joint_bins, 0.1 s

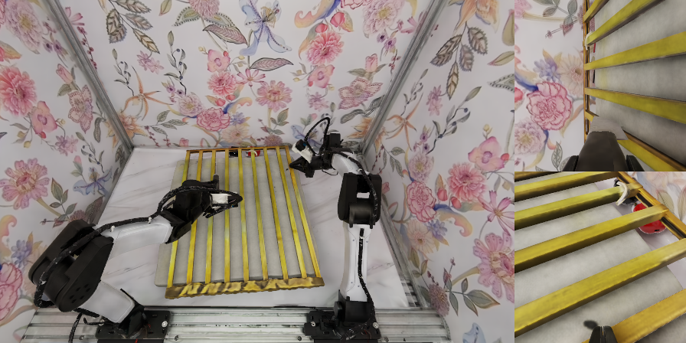R joints -3 141 116 -37 -56 -58, 557 -200 98, 31 81 -49, 93 -36 0, 0. L joints -32 89 42 24 -10 75, 396 97 159, 87 -32 -38, -41 -4 -91, 33. Camera -126 -41 842, 66 -1 -75, 0 -100 1

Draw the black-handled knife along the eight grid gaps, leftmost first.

128 128 128 127 128 128 0 122 121 123 125 122 125 0
